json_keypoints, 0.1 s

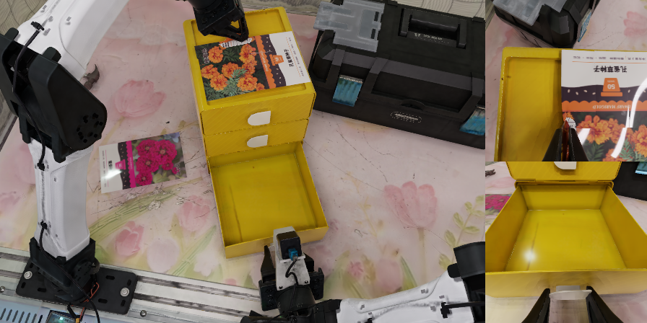R 102 -35 43, 85 32 -43, 35 -94 1, 38. L 396 82 251, 17 -48 -86, -93 -37 3, 9. Camera -107 0 744, 47 7 -88, 16 -99 1
{"right": {"points": [0.7, -73.5, 94.4, 92.2, -8.3, 43.0, 112.6, -62.6, 43.3]}, "left": {"points": [375.8, 140.1, 354.3, 382.4, 76.6, 251.7, 409.3, 87.4, 250.8]}}

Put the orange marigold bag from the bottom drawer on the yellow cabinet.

{"right": {"points": [1.9, -74.3, 94.1, 95.7, -15.3, 42.6, 112.1, -59.2, 43.4]}, "left": {"points": [387.3, 144.1, 364.1, 403.9, 73.9, 267.4, 426.9, 82.5, 268.2]}}
